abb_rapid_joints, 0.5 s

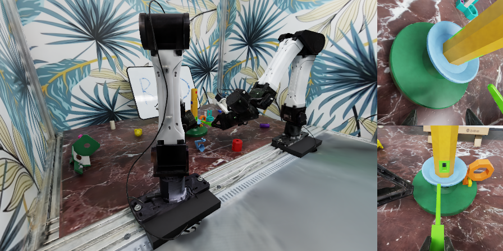R joints 76 91 33 8 53 45, 207 -31 82, 85 18 -49, 19 -98 -2, 12. L joints -32 93 29 26 22 -26, 284 49 59, 41 -71 -57, -44 -71 55, 46. Camera -301 462 349, 77 -53 -36, -57 -82 0
T_ROB_R: MoveAbsJ [75.7,90.8,32.7,7.5,52.8,45.3], vmax, fine, tool0;
T_ROB_R: g_MoveTo 11.8;
T_ROB_L: MoveAbsJ [-31.7,92.7,28.7,26.4,21.8,-25.7], vmax, fine, tool0;
T_ROB_L: g_MoveTo 45.8;

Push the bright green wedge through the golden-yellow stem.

T_ROB_R: MoveAbsJ [70.6,92.4,32.7,14.1,50.0,38.0], vmax, fine, tool0;
T_ROB_R: g_MoveTo 0.0;
T_ROB_L: MoveAbsJ [-31.7,92.7,28.7,26.4,21.8,-25.6], vmax, fine, tool0;
T_ROB_L: g_MoveTo 45.6;
